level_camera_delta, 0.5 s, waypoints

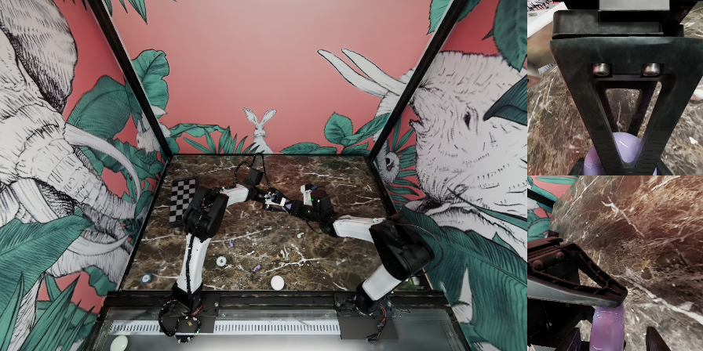R 113 802 482, -66 52 55, 67 73 12, 47. L 98 808 496, 91 38 -15, -33 45 -83, 49. Camera 887, 0 77 63, 100 0 0

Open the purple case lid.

R514509502501499500499 L500500500500500500489
